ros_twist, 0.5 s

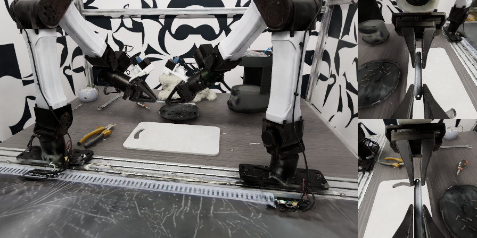R 257 23 113, 3 82 -57, 100 -5 -2, 16. L 260 86 114, -3 -90 -44, -100 4 0, 14. Camera -550 -138 393, 91 15 -39, 16 -99 0

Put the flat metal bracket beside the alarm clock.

right_twist: {linear: {x: 0.000, y: -0.031, z: 0.027}, angular: {x: 0.00, y: -0.01, z: -0.01}}
right_gripper: {position: 0.032}
left_twist: {linear: {x: -0.003, y: -0.005, z: 0.001}, angular: {x: 0.00, y: 0.00, z: 0.00}}
left_gripper: {position: 0.000}
